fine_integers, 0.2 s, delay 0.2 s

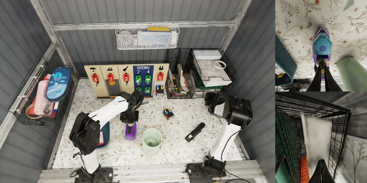R 505 -485 33, 90 -13 -41, -41 3 -91, 0. L 267 101 107, 0 0 -100, -12 -99 0, 7. Camera -112 57 900, 61 -1 -79, -4 -100 -2
50509,-48537,3303,-14542,16238,-10782,0,26683,10066,10748,-31339,1951,58,677

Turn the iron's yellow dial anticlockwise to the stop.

50656,-48683,3404,-14379,16214,-10925,0,26634,10276,10287,-31309,1577,151,2372
